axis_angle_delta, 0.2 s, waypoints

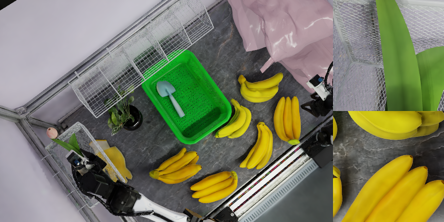R 180 -289 194, 44 30 -85, 6 -95 -30, 67. L 543 523 349, 86 18 -48, 17 -98 -7, 46. Camera 336 292 1587, 12 -9 -99, -62 -78 0

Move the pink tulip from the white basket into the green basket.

right position: 0.0 0.0 0.0; gripper: 6.8
left position: 1.5 0.2 0.0; rotation: 0.86 -0.50 0.01 1.9; gripper: 4.7
